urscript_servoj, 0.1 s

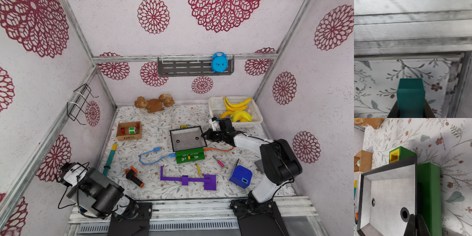R joints 17 99 54 -3 -29 34, 383 -101 97, 43 63 -64, 10 -74 -66, 2. L joints 61 81 45 -55 -1 -117, 99 489 50, -2 -1 -100, 5 100 -1, 24. Camera -121 67 881, 64 -1 -77, -3 -100 -2
servoj([0.2910, 1.7226, 0.9396, -0.0524, -0.5043, 0.5861]) # right
rq_move(249) # right
servoj([1.0685, 1.4175, 0.7930, -0.9675, -0.0240, -2.0390]) # left
rq_move(189) # left

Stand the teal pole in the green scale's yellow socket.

servoj([0.2902, 1.7403, 0.9301, -0.0194, -0.5033, 0.5891]) # right
rq_move(255) # right
servoj([1.0739, 1.3939, 0.8261, -1.0078, 0.0070, -2.0331]) # left
rq_move(255) # left
